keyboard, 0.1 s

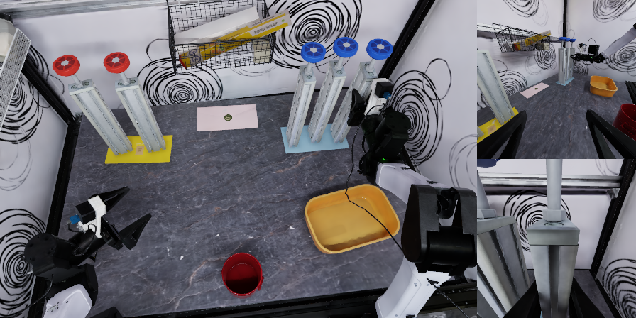R 332 626 570, -9 -3 100, 100 0 9, 30. L -248 637 247, 73 -3 68, 68 1 -73, 89. Camera 865, -1 87 50, 100 1 0

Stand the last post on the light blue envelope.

R> x19 L> x1
